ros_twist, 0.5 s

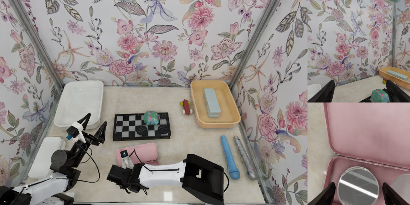R 159 50 32, 46 18 -87, 39 -92 2, 76. L 293 181 277, 82 -43 37, -47 -88 1, 82. Camera -128 -48 898, 64 -1 -77, 0 -100 1

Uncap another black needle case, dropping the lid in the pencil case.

right_twist: {linear: {x: 0.000, y: 0.001, z: 0.005}, angular: {x: 0.00, y: -0.01, z: 0.01}}
right_gripper: {position: 0.048}
left_twist: {linear: {x: 0.000, y: 0.000, z: 0.000}, angular: {x: 0.00, y: 0.00, z: 0.00}}
left_gripper: {position: 0.082}
